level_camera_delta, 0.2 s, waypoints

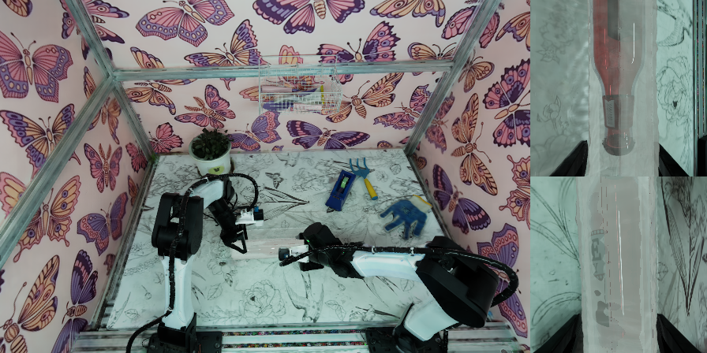R 95 848 391, -43 75 50, -1 -56 83, 65. L -89 843 399, 47 75 -47, 2 -54 -84, 56. Camera 889, -2 77 64, 100 2 0

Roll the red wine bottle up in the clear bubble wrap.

R502504476486500498492 L495503468484503504497
